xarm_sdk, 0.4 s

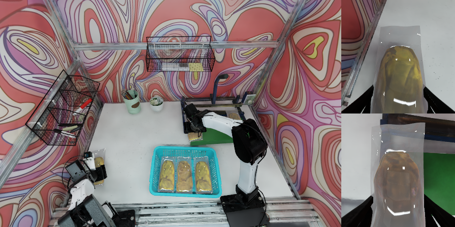R 406 -154 79, 41 -7 -91, -6 -100 5, 77. L 237 402 44, 62 6 -78, 13 -99 2, 73. Camera -142 52 880, 65 -8 -75, -13 -99 -1
right.set_servo_cartesian([405.7, -154.5, 78.7, 177.1, -24.6, -2.0])
right.set_gripper_position(709)
left.set_servo_cartesian([237.5, 402.1, 44.2, 178.5, -38.3, 8.3])
left.set_gripper_position(669)

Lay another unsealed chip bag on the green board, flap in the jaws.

right.set_servo_cartesian([409.1, -203.8, 99.8, 180.2, -29.7, -2.9])
right.set_gripper_position(334)
left.set_servo_cartesian([256.0, 389.5, 53.7, 180.4, -41.0, 8.6])
left.set_gripper_position(289)
